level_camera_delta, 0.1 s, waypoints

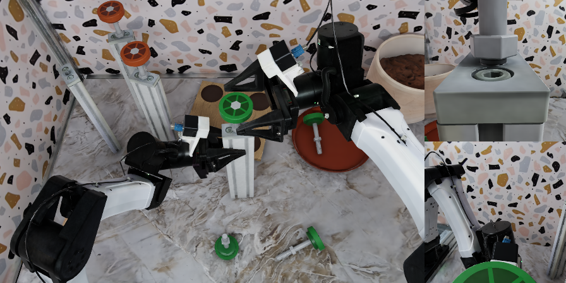R 6 473 352, -98 4 -20, -20 0 98, 87. L 5 603 352, 99 -16 2, 3 0 -100, 30. Camera 853, -7 85 52, 100 8 0

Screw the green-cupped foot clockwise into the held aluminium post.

R501499498500498500502 L500502500500501501470
